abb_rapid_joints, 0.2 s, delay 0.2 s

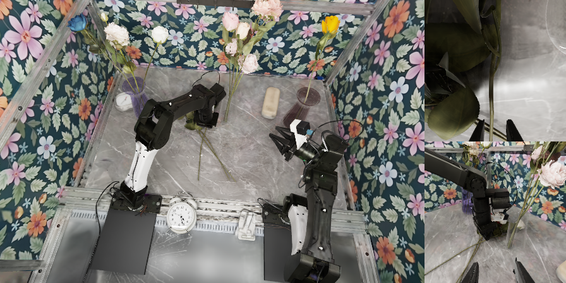R joints -13 32 29 -8 -65 -10, 218 -200 278, 61 78 -11, 79 -62 0, 34. L joints -34 127 102 -62 -1 -26, 365 54 43, 5 -2 -100, -15 -99 1, 22. Camera -183 -6 946, 46 3 -89, 8 -100 1
T_ROB_R: MoveAbsJ [-12.6,32.4,28.7,-8.2,-65.1,-10.3], vmax, fine, tool0;
T_ROB_R: g_MoveTo 33.9;
T_ROB_L: MoveAbsJ [-33.8,127.1,102.5,-61.7,-0.6,-26.5], vmax, fine, tool0;
T_ROB_L: g_MoveTo 22.3;

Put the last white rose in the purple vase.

T_ROB_R: g_MoveTo 33.8;
T_ROB_L: MoveAbsJ [-34.1,128.6,100.1,-59.9,-0.6,-26.3], vmax, fine, tool0;
T_ROB_L: g_MoveTo 21.9;
